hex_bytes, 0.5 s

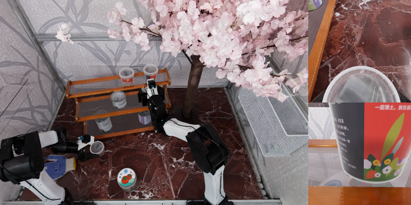R -28 643 625, -21 1 98, 98 0 21, 84. L -297 834 381, 85 50 18, 18 5 -98, 70. Camera 887, 0 77 63, 100 0 0

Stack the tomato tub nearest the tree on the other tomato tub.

80F80080180080A7F82767FF7F87FF7F77FF809503
